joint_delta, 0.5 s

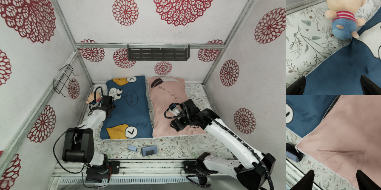R joints 32 67 64 -61 -5 -7, 221 -149 201, 34 29 -89, 64 -77 0, 71. L joints -4 85 52 -27 -21 -58, 354 338 112, 51 32 -80, 78 -56 27, 92. Camera -127 64 892, 64 -1 -77, -1 -100 1

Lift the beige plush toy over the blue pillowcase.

R500500500500500500501 L567614633477556484501
